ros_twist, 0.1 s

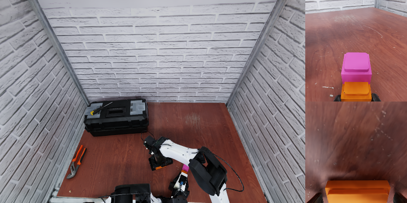R 256 -27 17, -2 -2 -100, 34 -94 1, 80. L 197 -150 32, 89 -40 -20, -41 -91 -2, 30. Camera -53 -12 891, 69 4 -72, 3 -100 -3

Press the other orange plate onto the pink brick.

right_twist: {linear: {x: 0.000, y: 0.000, z: 0.000}, angular: {x: 0.00, y: 0.00, z: 0.00}}
right_gripper: {position: 0.080}
left_twist: {linear: {x: 0.000, y: 0.000, z: 0.000}, angular: {x: 0.00, y: 0.00, z: 0.00}}
left_gripper: {position: 0.000}
